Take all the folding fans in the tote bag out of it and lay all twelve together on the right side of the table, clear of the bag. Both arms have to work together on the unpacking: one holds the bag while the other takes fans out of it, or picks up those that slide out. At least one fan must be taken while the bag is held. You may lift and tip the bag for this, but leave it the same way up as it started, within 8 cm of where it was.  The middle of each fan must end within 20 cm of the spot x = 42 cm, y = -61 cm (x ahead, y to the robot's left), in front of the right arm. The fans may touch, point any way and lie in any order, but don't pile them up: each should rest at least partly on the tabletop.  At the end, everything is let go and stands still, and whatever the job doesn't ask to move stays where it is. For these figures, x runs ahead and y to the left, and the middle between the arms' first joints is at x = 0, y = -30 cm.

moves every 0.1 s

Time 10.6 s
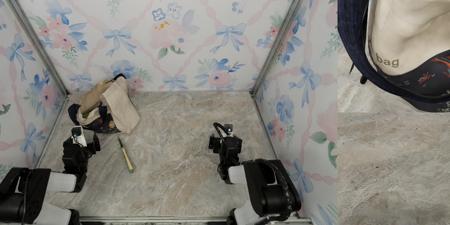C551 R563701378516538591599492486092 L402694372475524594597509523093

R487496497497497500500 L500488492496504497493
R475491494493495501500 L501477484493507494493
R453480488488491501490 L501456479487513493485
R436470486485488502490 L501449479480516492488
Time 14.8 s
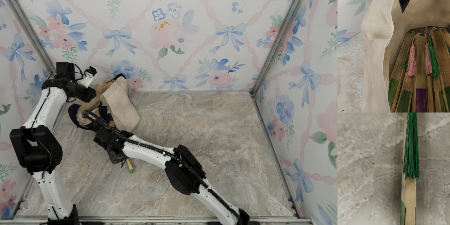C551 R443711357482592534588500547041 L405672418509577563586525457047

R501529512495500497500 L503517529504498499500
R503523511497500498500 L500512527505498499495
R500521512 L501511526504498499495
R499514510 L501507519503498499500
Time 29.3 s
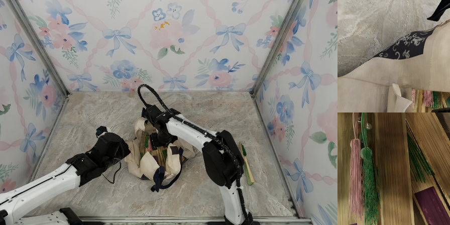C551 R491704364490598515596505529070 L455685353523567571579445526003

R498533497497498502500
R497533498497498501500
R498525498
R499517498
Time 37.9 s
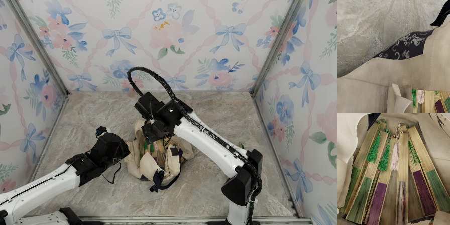C551 R487665354486592537592499539073 L454686353523567570579445526003

R496564510488508496500
R498564511486507498500
R500556509486507500500
R500550508487506501500
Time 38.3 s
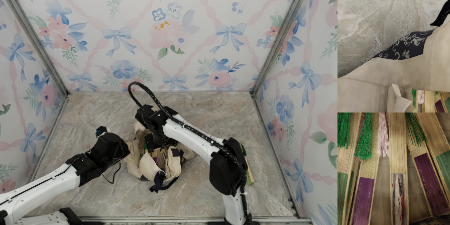C551 R490691355497598518594496533073 L454685353523567570579445526003

R499538507490505502500
R499531505492504502500
R496513504496503503500
R495502502499502503500
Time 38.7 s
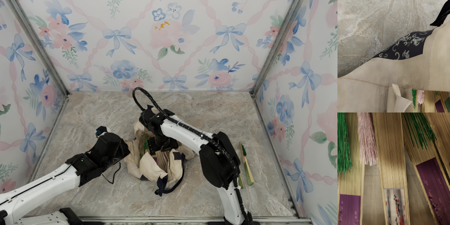C551 R491702356500600508596498529073 L454685353523567570579445526003

R494494502501501503500
R494491502502501503500
R495492502502501503500
R494492502502501503500
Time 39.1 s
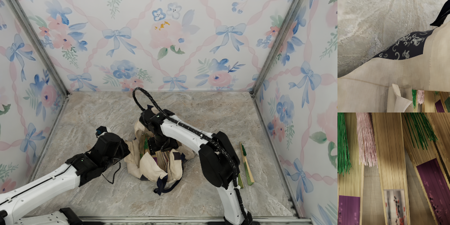C551 R491703356500600508596498529073 L454685353523567570579445526003

R495492502502501503500
R495492502502501503500
R496492502502501503500
R497492502
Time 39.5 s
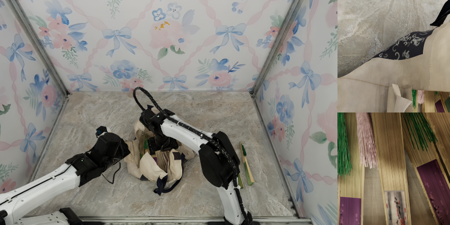C551 R491703357499600508596498528073 L454685353523567570580445526003

R497492502
R497492502
R498493501
R499494501
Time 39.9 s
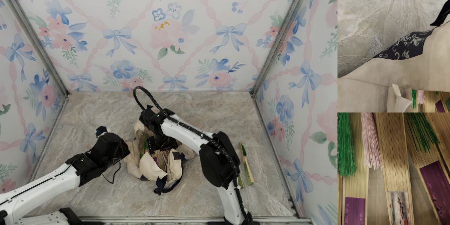C551 R490702357497600508596500527073 L454685353523567570580445526003

R500496501
R501498501
hold
R502501500
R502501500
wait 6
R499510498495502501495
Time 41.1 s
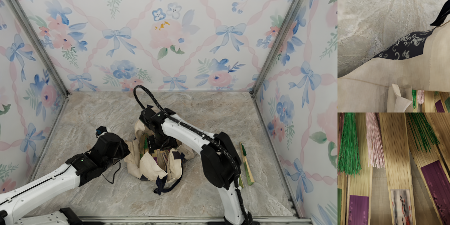C551 R490700357496600509596501527072 L454685353523567570579445526003

R497520497490504503495
R496527496489505504494
R494535495488505504500
R497539497490505502500
